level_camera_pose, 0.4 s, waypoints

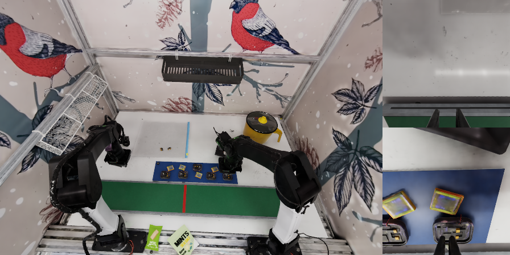R 188 770 373, 0 100 -1, 100 0 -6, 3. L -320 731 392, 0 100 -1, 100 0 -4, 19. Camera 809, 1 75 66, 100 -1 0
R547693343500600499600500494003 L420683348500600499600500496019

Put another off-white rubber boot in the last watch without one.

R547694343500600500600500494000 L420683348500600499600500496020
